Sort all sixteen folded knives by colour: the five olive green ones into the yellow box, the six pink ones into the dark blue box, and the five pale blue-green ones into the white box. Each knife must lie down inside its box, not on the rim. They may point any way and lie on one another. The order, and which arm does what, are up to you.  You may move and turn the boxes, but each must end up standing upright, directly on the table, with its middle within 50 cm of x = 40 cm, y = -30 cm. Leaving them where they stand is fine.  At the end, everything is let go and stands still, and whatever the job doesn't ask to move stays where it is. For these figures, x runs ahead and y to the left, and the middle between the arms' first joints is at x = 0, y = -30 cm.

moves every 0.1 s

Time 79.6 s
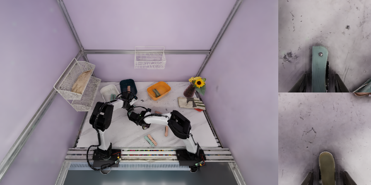C551 R524719345519591538590499457042 L491719379531590530570500428041

R502515496499500500460 L497516497499500501460
R503515495498500500460 L497516495497500502460
R504514494497500499478 L495516492496500502478
R504514493497500499478 L495516492496500502478
R505514493497500499478 L495516492496500502478
R503496495497500499490 L496498494496500503490
R501478496497500499490 L497480496495500503490
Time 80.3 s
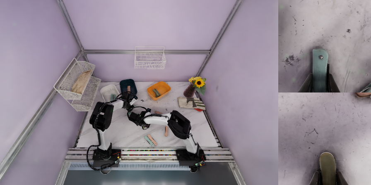C551 R524719346519590539591500458023 L491719380531590531569500428023

R500465497497500499490 L497467496495500503490
R499454497 L498455499
R501465496 L498462499
R505476494 L498473498
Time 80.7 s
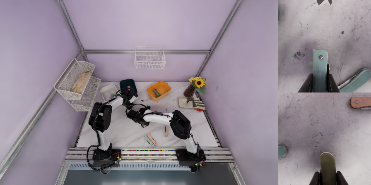C551 R523711346520590539591498458023 L491711380530591528569499428023

R505485493 L498485497
R503488495 L498490498
R500488496499500503490 L499489501
R499488496499500503490 L499488503
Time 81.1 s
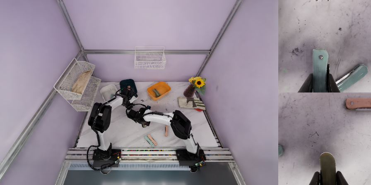C551 R524710346522590538590496458023 L491711378529592525569497428023

R499489497499500503490 L500488504504500500490
R499492498 L500489505504500500490
R499496499 L500492504
L500497503
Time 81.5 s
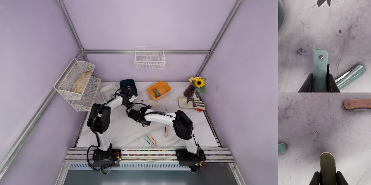C551 R524707345520591537591498458023 L491708379529591528570500428023

hold
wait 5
R501489507501498502490 L496496503
R502476513503496503490 L491491505499500500490
R509460534504488503490 L472474515498502502490
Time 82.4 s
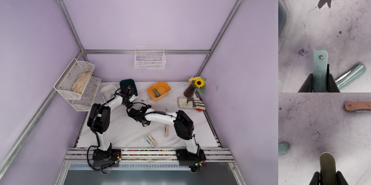C551 R524704346517591538591500459023 L490705380529591529568501427023

R517448555505481503490 L454460522496503503490
R524457572506475501490 L436463527493504504490
R524471579507470499490 L429480523488506506490
R519497578505465496490 L430507513483508506490
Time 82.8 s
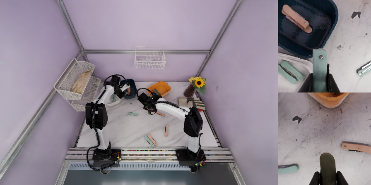C551 R535691368509589544597503474023 L470687396524591535569509428023

R513515578503462495490 L434522508480510506490
R510517580503461496490 L438525506481510504490
R509518583504461497490 L441521508483510503490
R507514584505461499490 L458525501486508501490
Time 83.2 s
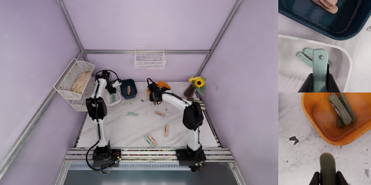C551 R543693390500589546600500499023 L451689405519595526564508424023

R507508584506460501490 L474532493487507500490
R506506583507461501490 L491538484489505499490
R507508580506461501490 L499539487494504499490
R504513559504467500490 L500556490493502498490
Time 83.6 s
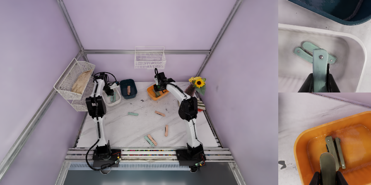C551 R551691422483585551595500532023 L444700403519597516560502420023

R500518539501472499490 L500563494493500498490
R495530513498479499490 L499545501497500498490
R488536501496485499490 L498537502498499498490
R488552494495490500490 L499530498496499498490
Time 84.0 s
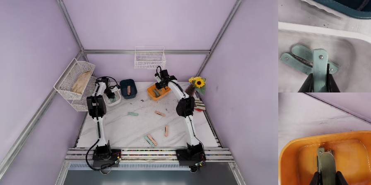C551 R554695429477585547589499546023 L444709404519597516560502420023

R490561498496493500490 L499525495495499498490
R490557500498495501490 L499518494495499498520
R489537506501495502490 L499514493495499498520
R488520511504496503490 L499498493497499498518
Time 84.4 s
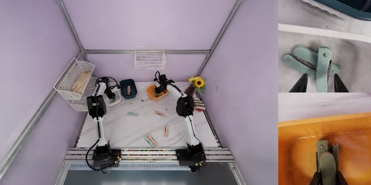C551 R554708426478588541588500548023 L444709405519597517560503420041

R488515510504496503490 L499482494500499499500
R489511507503496503520 L506466494499501499500
R490507506503496503520 L513451495500503499500
R494490504505497503518 L537445497503509499500
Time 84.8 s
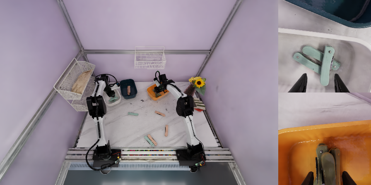C551 R554707427476587544588500548041 L445699407519596522558507419041

R498472503507498504500 L561453494503514499500
R517464496506502504500 L579484491499519499500
R533457490506505503500 L586509494498520500500
R546460486504508503500 L580519498499519501500
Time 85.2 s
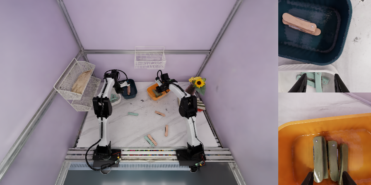C551 R559700423477587545589500546042 L471690407523594523540512409041

R554468489503510502500 L573521503501518501500
R540487494501508501500 L550525506500513501500
R523504496498505501500 L530527506500508501500
R507511498 L510525504498503501500
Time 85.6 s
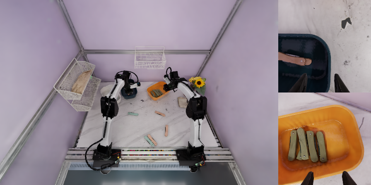C551 R574692421482586548593499536042 L490692408527593523524517404041

R498512497 L498522503497500501500
R497511499 L495522501496499501500
R496510500 L495522499495499501500
R496510500 L495522498494499501500
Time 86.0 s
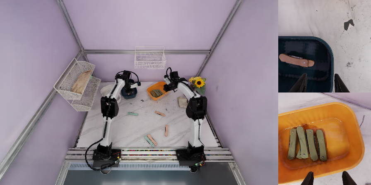C551 R574692420482586547593500536042 L491692409527593525524519405041

R496510500 L495523497494499502500
R496509501 L495521497494499501500
R496506502 L495515497495499501500
R496503503 L496507498
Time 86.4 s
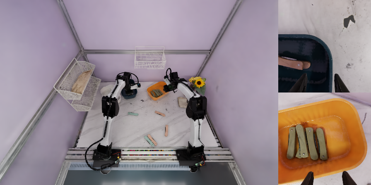C551 R574694420482587547593500536042 L490698409526594521524515404041

R496503502 L498500498
R497502501 L500498498
R499502500 L501498498
R500503500 L501497499
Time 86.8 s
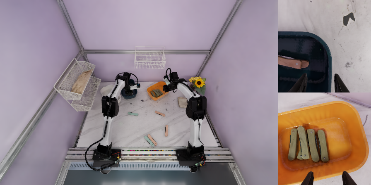C551 R573694420481586547593501537042 L489698409525595520524513404041

R500503500 L501497500
R501503500 L501497500
R501503500 L502497501
R501503500 L502497501
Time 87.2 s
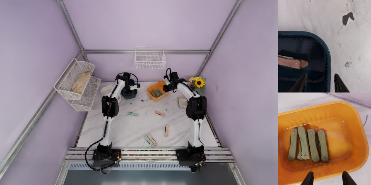C551 R573694420481586547593501537042 L489698408525595519524513404041

R501503500 L502497501
R501502500 L501498501
L501498501
L501498501
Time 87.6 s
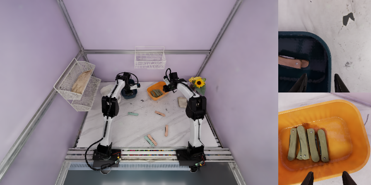C551 R573695420481586547593501537042 L489698409525595520524513404041

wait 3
L500508501
L500517501
L500526500
L500529500
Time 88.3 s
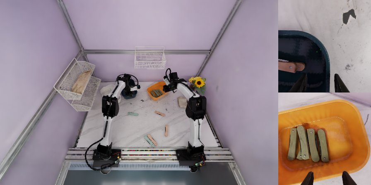C551 R573695420481586547593501537042 L489704408525595517524511404042

L501520503503500499500
L502511506505500499500
L502502506505500499500
L501495506505500499500
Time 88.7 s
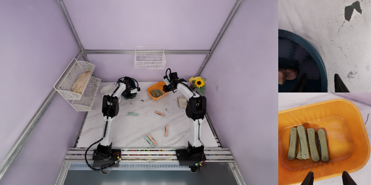C551 R573695420481587546593501537042 L489711408525595517524511404042

L500492505504500499460
L500493502503500499460
L501493501503500499479
L500494500
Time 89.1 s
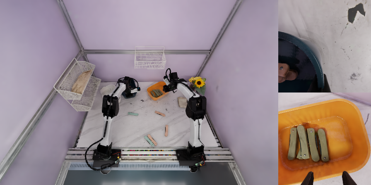C551 R573695420481587546593501537042 L490710409525595519524513404005

L500493499
L500493499
L503486497
L506478496
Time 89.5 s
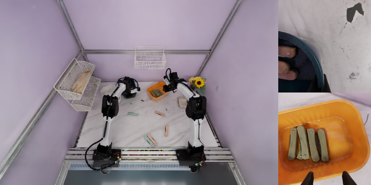C551 R573695420481586547593501537042 L489710408525595519524513404005

L516479489501498500496
L526481484502496500496
L537484479503496500496
L543488479504496500496
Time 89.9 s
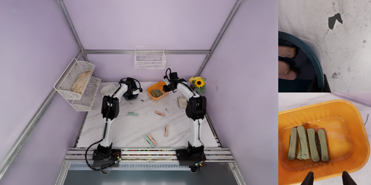C551 R573695420481586547593501537042 L496707400525596516526509404005

L531490492506496500496
L527491495507494500496
L527490495507493500496
L519490499507493500496
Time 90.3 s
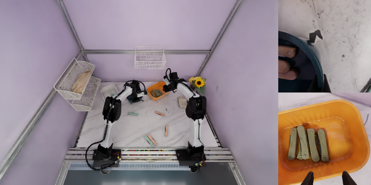C551 R573695420481586547593501537042 L505708393524596516529509405005

L526488495507494500496
L532489492507494499496
L525490495507494500496
L528490494507494499496
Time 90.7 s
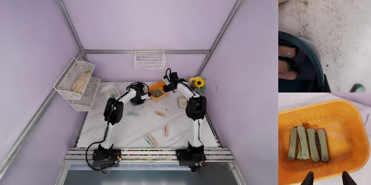C551 R573695420481586547593501537042 L514707387523596517532509406005

L529490494507494499496
L523490497507494500496
L519490500507495500496
L511496506507496499496
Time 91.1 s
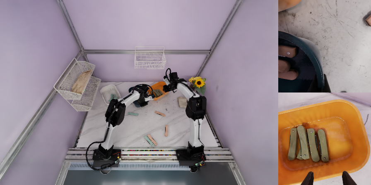C551 R573695420481586547593501537042 L521707382523596517534509406004

L504503510507496499496
L501504512507497500496
L502502512506498500496
L502499510505498500538
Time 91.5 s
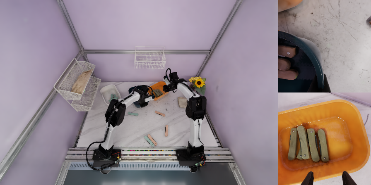C551 R573695420481586547593501537042 L521709383523595520536511407010

L501498509505498500538
L498497510504498500527
L495496510503499501500
L495478509504499500500
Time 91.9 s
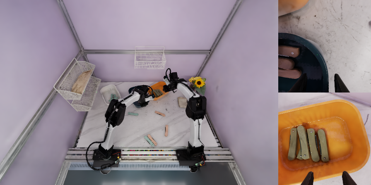C551 R573695420481586547593501537042 L521708384523595522536513408042

L497460508506499499500
L497456508505499499500
L497459507503499500500
L496481504
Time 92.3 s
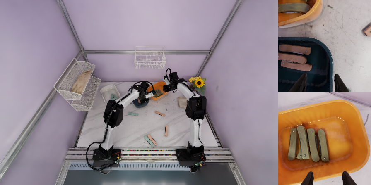C551 R573695420481586547593501537042 L523696386526593527537517408042

L493502500497499505500
L492511498496499505500
L494510500497499504500
L496509503498499503500
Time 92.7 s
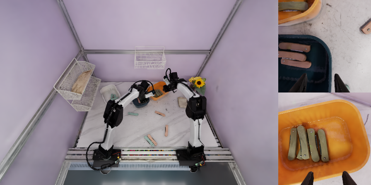C551 R573695420481586547593501537042 L522695385525594525536515408042

L496508504499499503500
L497508505499499503500
L497508505499499503500
L497508505
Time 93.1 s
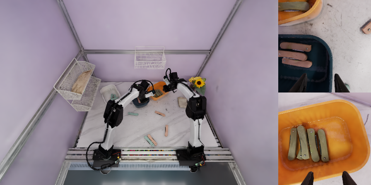C551 R573695420481586547593501537042 L521695385524594526537516408042

L497510503
L497509501
L499505500
hold
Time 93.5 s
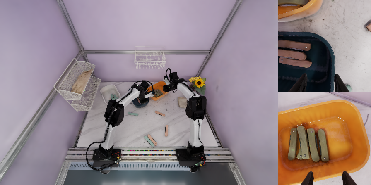C551 R573695420481586547593501537042 L520698386522595524537515408042

L501498500
L501498500
hold
L501498500
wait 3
R500489494503501500500 L496487497502499498500
R499477488505502501500 L492475494504497497500
R499480466505506501500 L473477483504491496500
R497479447505510501500 L455480472503485495500
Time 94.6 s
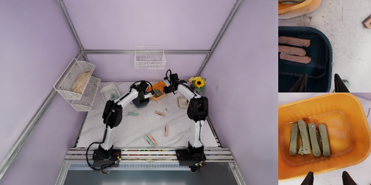C551 R574695417481587546594501535042 L519696384522594525538515409042

R495481432505513501500 L440486466503479494500
R494483430506515501500 L436491468504475494500
R496488430506518501500 L437495468504474493500
R499493430505519501500 L439497467504474493500
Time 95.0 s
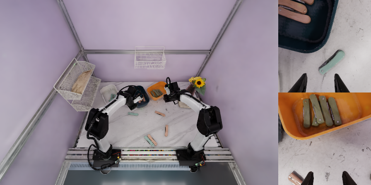C551 R570693388487587548597501525042 L494694368518594529560513421042

R501497429505520501500 L442499469503475494500
R503500428504521501500 L444500470502476495500
R504508427504522501500 L460502479501481496500
R505515426503523501500 L474505486501487497500
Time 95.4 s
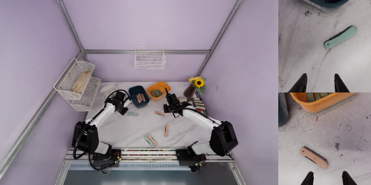C551 R567693363493586551599501511042 L477694359515593533576511436042

R508527424501523500500 L489504493501493498500
R510533423501524499500 L496504496501496498500
R513533426501525498500 L498501499501497498500
R515530429501525498500 L499500499502498498500
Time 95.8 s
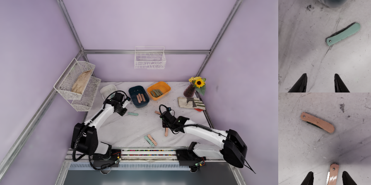C551 R564703337500587550600501499042 L475695358514594533578510438042

R518521451502523498500
R521514469503520497500
R522506488504516497500
R521504496504511496500
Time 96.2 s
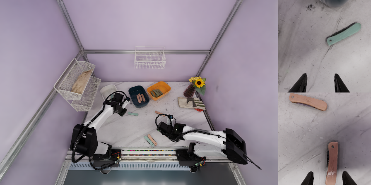C551 R564707326505587550599503484042 L475695358514593534579510440042

R519504498503507495500
R518504499502504494500
R516504499502503494500
R515504499502502494500
